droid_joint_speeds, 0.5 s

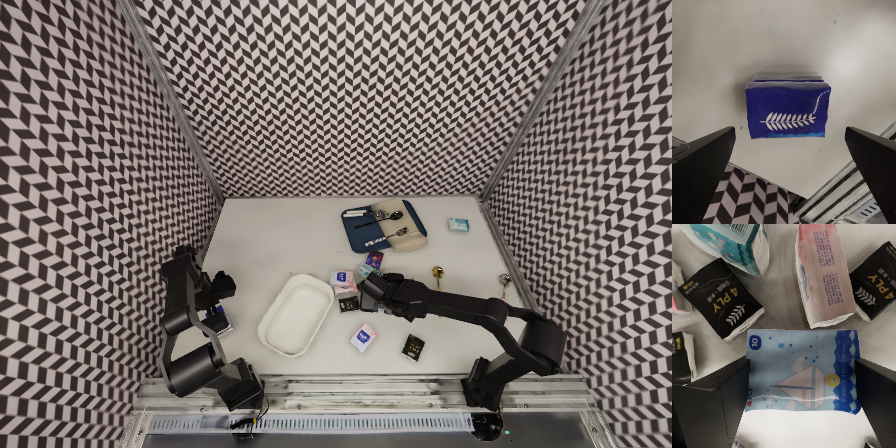R joints 53 93 54 -38 21 58, 237 -94 50, 41 -6 -91, -13 -99 0, 63. L joints 30 83 58 -65 -5 86, 194 433 93, -5 7 -100, -83 -55 0, 79. Camera -110 67 878, 63 0 -78, -1 -100 -1

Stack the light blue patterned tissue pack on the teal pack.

[0.00, -0.08, 0.17, -0.25, 0.00, 0.00, 0.28, 0.00, 0.00, 0.00, 0.00, 0.00, 0.00, 0.08]
